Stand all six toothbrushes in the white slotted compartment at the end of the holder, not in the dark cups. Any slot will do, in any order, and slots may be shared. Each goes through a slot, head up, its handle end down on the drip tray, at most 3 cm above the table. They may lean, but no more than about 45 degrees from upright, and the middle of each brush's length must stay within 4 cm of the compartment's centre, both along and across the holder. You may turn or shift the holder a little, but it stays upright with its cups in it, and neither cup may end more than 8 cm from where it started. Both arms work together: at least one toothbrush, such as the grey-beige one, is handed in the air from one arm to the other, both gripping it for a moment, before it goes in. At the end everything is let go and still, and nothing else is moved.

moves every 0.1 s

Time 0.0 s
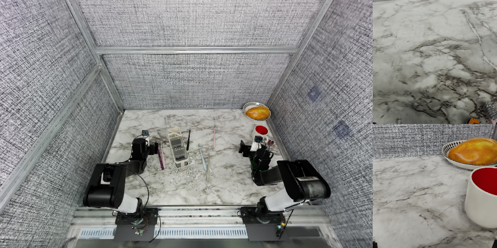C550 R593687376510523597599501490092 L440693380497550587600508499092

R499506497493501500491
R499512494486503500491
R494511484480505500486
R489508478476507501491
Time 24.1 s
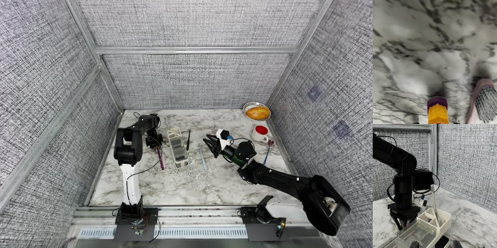C550 R522648356421496561561500580026 L452709376507599487595497531026

L498507487494499503500
L497502491495499503500
L497501492496499502500
L498501491495499502500
L499501491495499502500
L499501491495500503500
L499501491496500503500
L498501491496500503500
L498501492496499502500
L498501492496499502500
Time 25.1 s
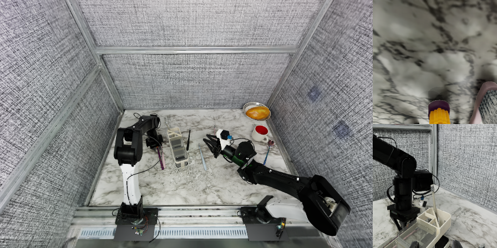C550 R522648356421496561561500580026 L452710376507599487595497532026

L498501492496500502500
L498501492496500502500
L499501494497500501500
L500501496
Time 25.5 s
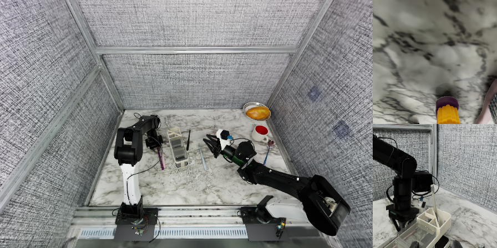C550 R522648356421496561561500580026 L451710374505599484595500532026

L500501498
hold
hold
L500501499499500500474
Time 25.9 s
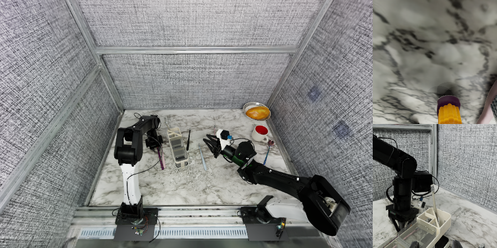C550 R522648356421496561561500580026 L451710374505599484595500532018

L501501499499500500474
L501501500500500499490
L501501500500500500493
L501500500500500500493
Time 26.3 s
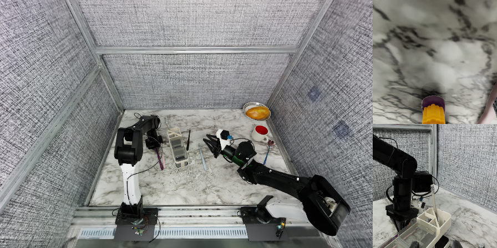C550 R522648356421496561561500580026 L451710374505598483595501532008

L501500500500500500493
L499490503502500499493
L497480505503500499493
L497475506508502498493
L498471509514505496493
L499462510523507495493
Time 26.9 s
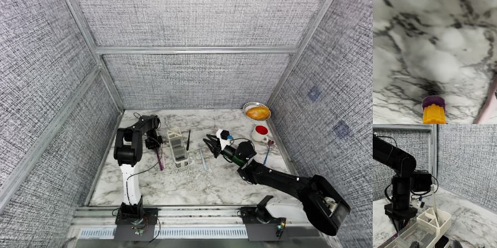C550 R522648356421496561561500580026 L451709373505598482595501531008

L499451513530509494493
L499445517534510493493
L500444520536510492493
L500447518536510492493
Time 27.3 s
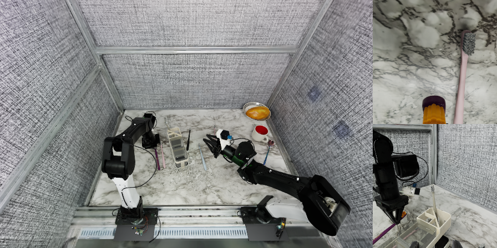C550 R522648356421496561561500580026 L450696371510599507597489521008

L501448516536511493493
L503446518536511493493
L504443519537511493493
L504442519538511493493
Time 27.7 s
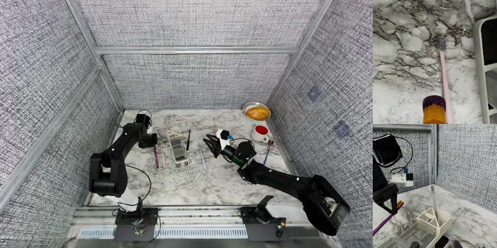C550 R522648356421496561561500580026 L451685370518594530597479509008

L504441517538511493493
L506439517538512493493
L507437517539512494493
L508436516540512494493
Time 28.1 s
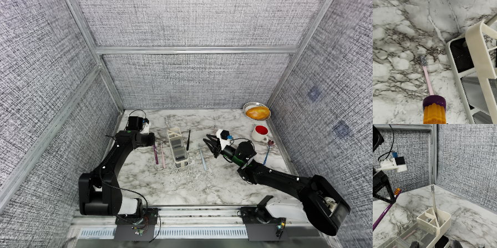C550 R522648356421496561561500580026 L452675370527582551596472494008

L508434514540512494493
L509432514541512494493
L509429514542512494493
L510429513541511495493
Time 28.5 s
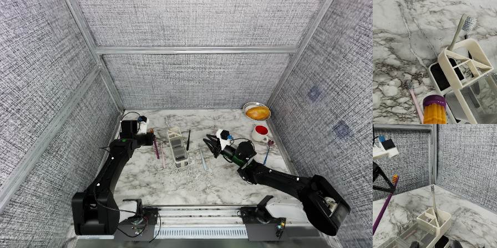C550 R522648356421496561561500580026 L454664371537564568593469479008

L510428511541511495493
L511428510542511496493
L511428508542510496493
L516428507542511496493
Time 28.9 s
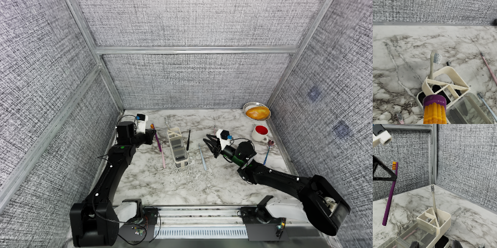C550 R522648356421496561561500580026 L457655373545543578589471464008

L520426506543512496493
L523436510540512496493
L524445514537511495493
L523451517531508497493
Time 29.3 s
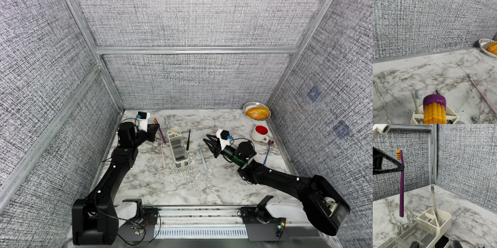C550 R522648356421496561561500580026 L463648378554523581584477451008

L519455517526504498493
L515452513524501499493
L510450511522499499493
L506450510521498499493
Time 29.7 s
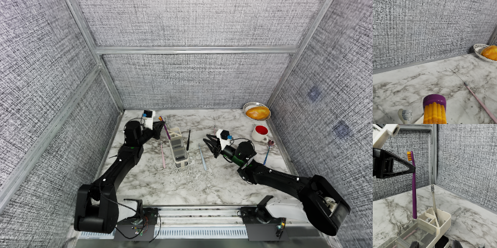C550 R522648356421496561561500580026 L468648381557518580582479447008

L503450509520498499493
L501454506518499499493
L501459503517500499493
L501463502516500499493
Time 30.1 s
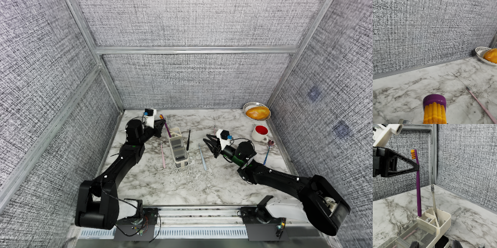C550 R522648356421496561561500580026 L469647384556517581583481447008

L502466501515500499493
L501465500515500499493
L500465499515500499493
L499464499515500499493
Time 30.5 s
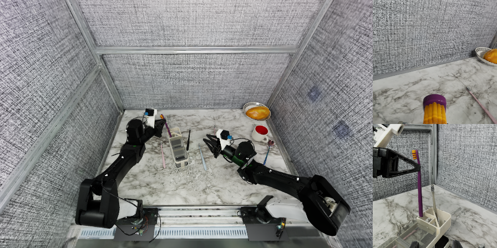C550 R522648356421496561561500580026 L470647384556516581583481447008

L500465499514500499493
L499465499514500499493
L499465499514500499493
L500467499513500499493
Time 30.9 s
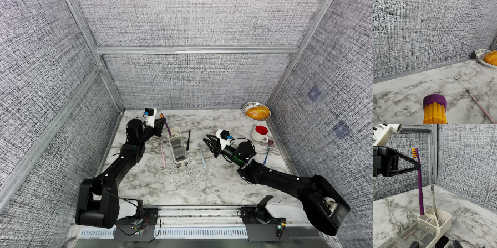C550 R522648356421496561561500580026 L470646385556514582583482447008

L500470498512500499493
L499474498510500499493
L500480499507500499493
L500489500504500499493
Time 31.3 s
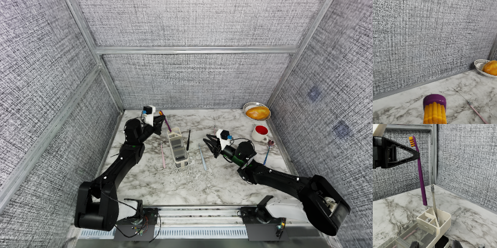C550 R522648356421496561561500580026 L470639384556505583583487445008

L500498500
L500503500
L500505500
L500505500
L500505500
L500505500
L500505500
L500505500
L500505500
L500505500
L500505500
L500505500
L500505500
L500505500
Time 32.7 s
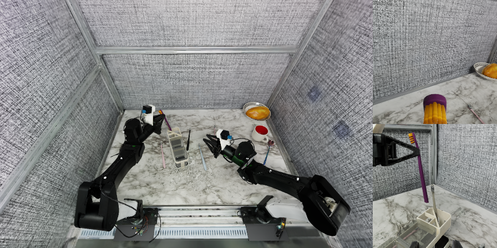C550 R522648356421496561561500580026 L470638384556504583583487445008

L501510501
L502516501
L503520502501500501493
L504519502503500500493
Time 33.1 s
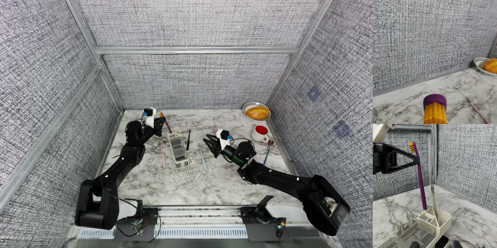C550 R522648356421496561561500580026 L470644384556507582582486445008

L505522502506500500493
L505524502508500500493
L505528503508500500493
L505529504508499500493
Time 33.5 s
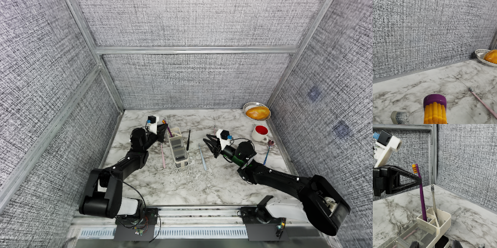C550 R522648356421496561561500580026 L471658384556508582582485445008

L504515503509499499493
L504514503508499499493
L503515503508500500493
L503514503506500500493
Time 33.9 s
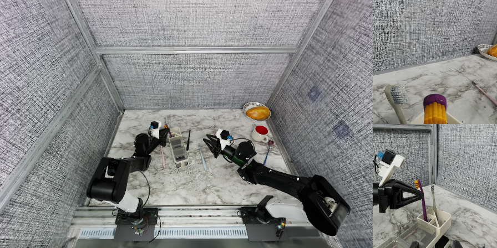C550 R522648356421496561561500580026 L472668384556508582582485445008

L503520502504500500493
L504518501503500500493
L504518501502500500493
L503516500500500501493
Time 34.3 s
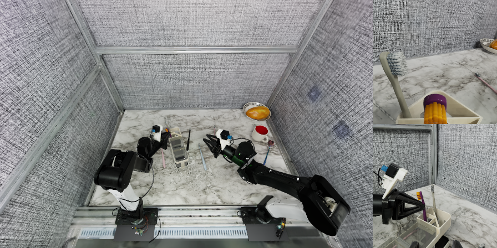C550 R522648356421496561561500580026 L473675385556508582583485445008

L502511500500500501514
L501511499498500501511
L501510499498500501509
L501506500
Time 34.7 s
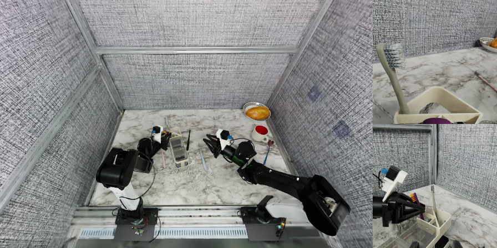C550 R522648356421496561561500580026 L473677384556508582582485445018

L501504500
L501504500
L497500495499501501500
L493495490499502501500
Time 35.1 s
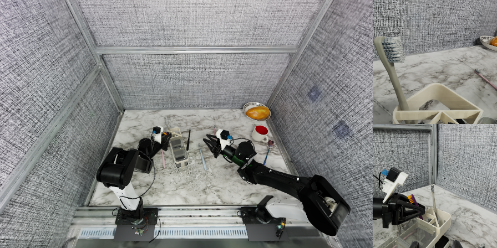C550 R522648356421496561561500580026 L473678384556510582582484445018

L484499480493501501500
L478501473489500502500
L474500474482497504500
L475501478477494506500
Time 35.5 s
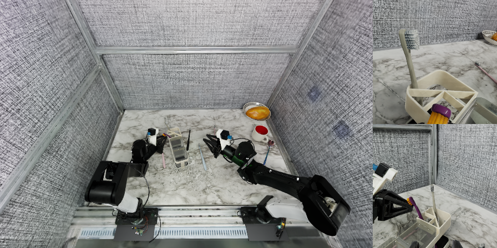C550 R522648356421496561561500580026 L467675377554518583584481449018

L477501478473493507500
L478502477470493508500
L475505477469492508534
L473508475468492508534
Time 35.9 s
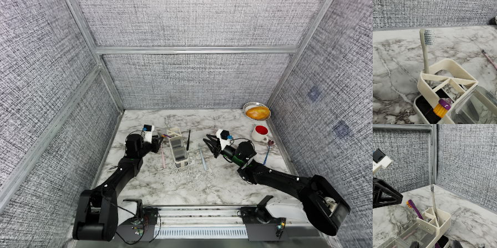C550 R522648356421496561561500580026 L461670372546538580589477460042

L471518478467492508519
L470523480467492508500
L471524485468492508500
L472523489470491507500
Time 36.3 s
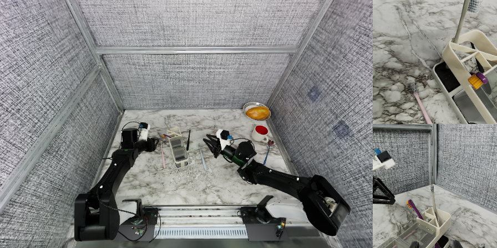C550 R522648356421496561561500580026 L452674370536563569593474475052

L479522492472492507500
L485521495473493507500
L489522497473493507500
L491522499474492507500
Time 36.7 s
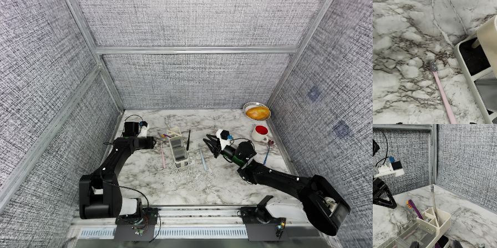C550 R522648356421496561561500580026 L448681371527579554596476487052

L496521499474491507500
L498521499474491507500
L500520500474490507500
L500520499473490507500
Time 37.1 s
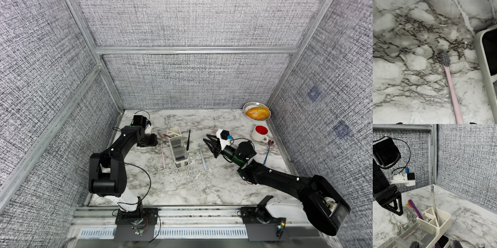C550 R522648356421496561561500580026 L448690375517593532598482500052

L502520496473490507500
L503520494473490507500
L504520491472490507500
L505520490472490507500
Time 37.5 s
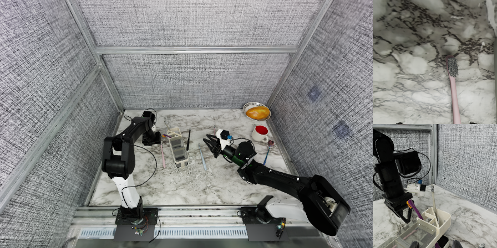C550 R522648356421496561561500580026 L451697378510599510599489510052

L504519490472490507500
L504518489473491507500
L503516488477492506500
L503515486481493505500
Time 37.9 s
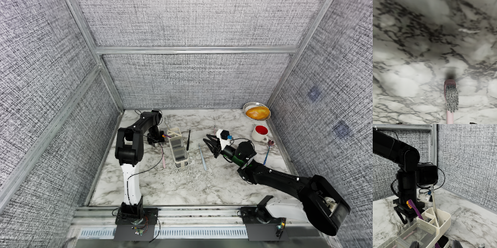C550 R522648356421496561561500580026 L454706381505600492598497518052

L500507484486495504500
L499506485490496503500
L499505486493497502500
L499507487493498502500
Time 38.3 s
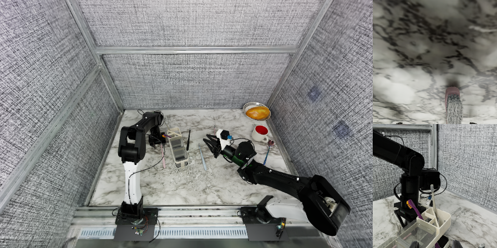C550 R522648356421496561561500580026 L455708380504599486598499520052

L499510486493499502500
L499512486493499502500
L499511486493499502500
L498506491495498501500
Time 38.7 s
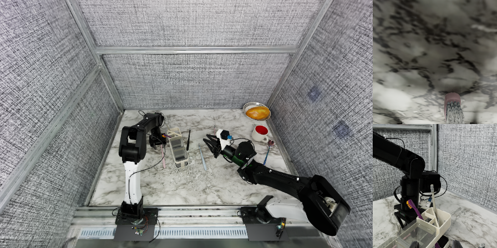C550 R522648356421496561561500580026 L455710379503599486598500520052

L498504493496498500500
L498503494496498500500
L498504493496498500500
L498504493496498500500
L499504493495498500500
L499504492495498500500
L499503492495498500500
L499504494496499500500
L499504494496499500500
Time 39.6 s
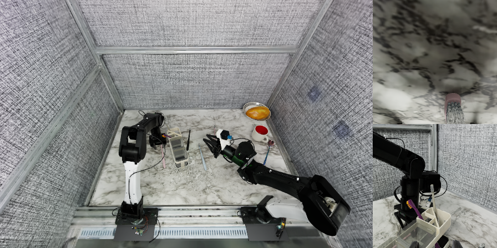C550 R522648356421496561561500580026 L455710379503599486598500521052

L499503494496499500500
L499503494496499500500
L499503494497499500500
L499503494497500500500
L499504497496500500500
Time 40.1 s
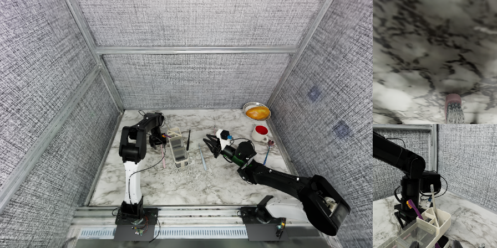C550 R522648356421496561561500580026 L455710379503599485598500522052

L498504499496499500500
L498504499496499500460
L498504499497500500460
L498502498498500500466
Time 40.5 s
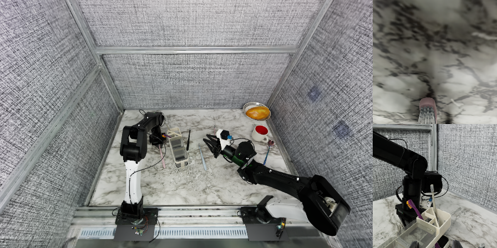C550 R522648356421496561561500580026 L455710380503599484598500522010

L497499497498499500487
L497499497498500500494
L498499497498500500495
L497499497498500500495
L492490494
L486481491499500501495
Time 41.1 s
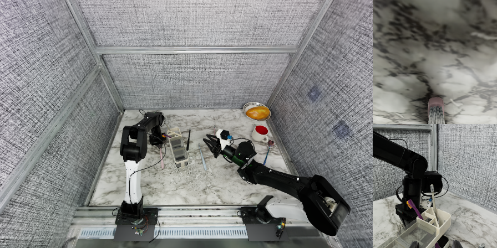C550 R522648356421496561561500580026 L455710380504599483598500522006

L479473487500500502495
L473464484501500503495
L475450489511499504495
L479438497520499505495
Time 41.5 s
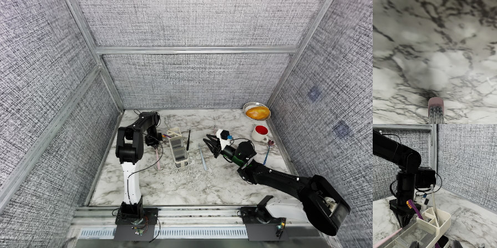C550 R522648356421496561561500580026 L449705376502599484597502524006

L489431496527500506495
L495431497531500506495
L498434495532499507495
L501436496532498507495
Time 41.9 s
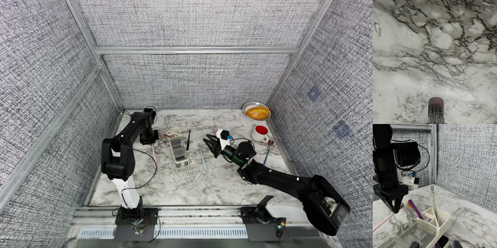C550 R522648356421496561561500580026 L448686372498600509597500525006

L502437499533496507495
L502437500533495507495
L503436501533494507495
L505435502533494507495
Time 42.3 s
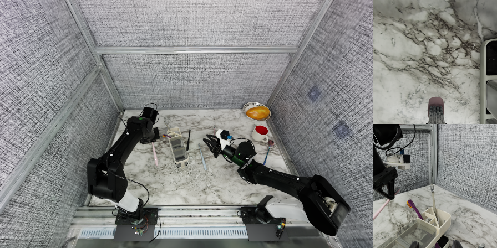C550 R522648356421496561561500580026 L451671370492593537597499526006

L507435503534494506495
L508435503534493506495
L510434505535493506495
L512432506535492505495
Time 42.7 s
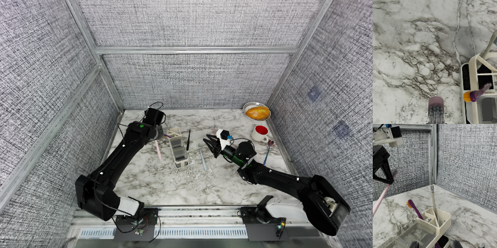C550 R522648356421496561561500580026 L457656369486579560597497526006

L514431509536492504495
L516429510537492503495
L520437515536493503495
L523444518535494503495
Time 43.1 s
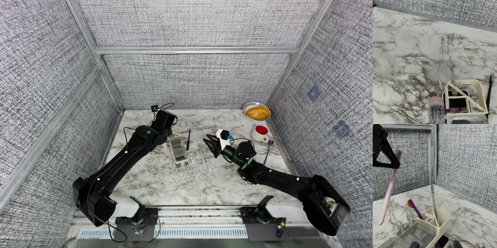C550 R522648356421496561561500580026 L467643372482558579597495525006

L516454517529494502495
L517461520528494502495
L520463524528496502495
L516466519524497501495
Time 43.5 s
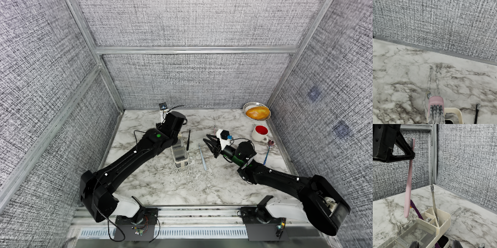C550 R522648356421496561561500580026 L474639377480542588597494525006

L510473524522497500495
L501477528521495500495
L499483528519495500495
L497483527515496499495
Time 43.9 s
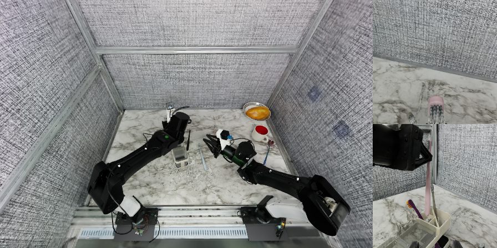C550 R522648356421496561561500580026 L480641386478529593597494525006

L495477523513498497495
L495473519511499495495
L497472515510500495495
L499472513509501495495
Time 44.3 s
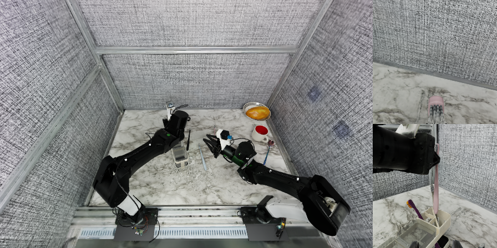C550 R522648356421496561561500580026 L479642392477526594596494526006

L500471511509501495495
L499471508509500495495
L497474506508500496495
L495477505507500497495
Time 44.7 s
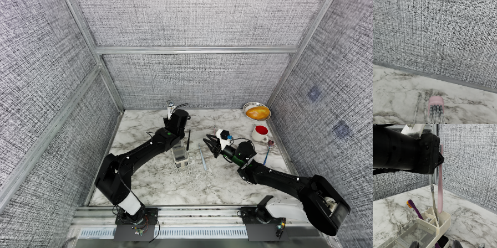C550 R522648356421496561561500580026 L479642394478525594597493525006

L494479504507500497495
L494479503507499497495
L496479502507500497495
L497480501506500498495
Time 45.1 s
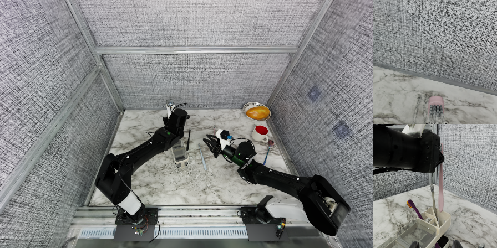C550 R522648356421496561561500580026 L479642395478524594596492525006

L496480501506500498495
L496481501506499498495
L496480501506499498495
L496482500505499498495
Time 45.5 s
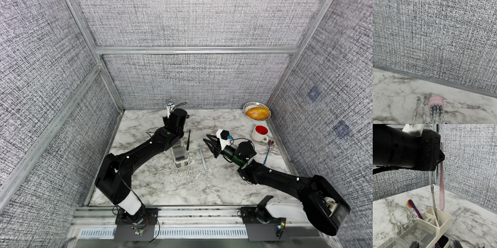C550 R522648356421496561561500580026 L479641395478523595596491525006

L497485499504499498495
L497486499503500498495
L498487498503500498495
L498488498
